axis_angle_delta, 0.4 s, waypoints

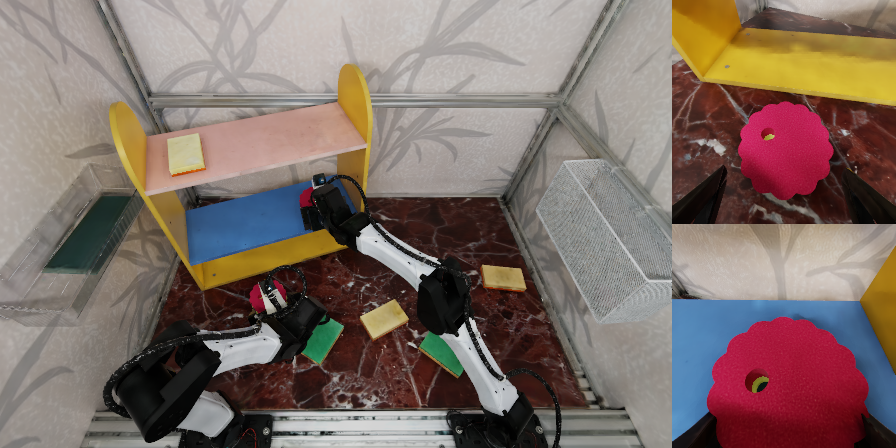R 543 106 164, 80 30 -51, 35 -94 0, 83. L 285 230 64, 74 42 -52, 49 -87 0, 93. Camera -116 60 879, 64 0 -77, 0 -100 0

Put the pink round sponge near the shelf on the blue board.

right position: 0.1 -0.1 0.0; rotation: -0.25 -0.42 -0.87 0.3; gripper: 6.2
left position: -0.2 0.2 0.0; rotation: 0.94 0.14 0.30 0.9; gripper: 9.4
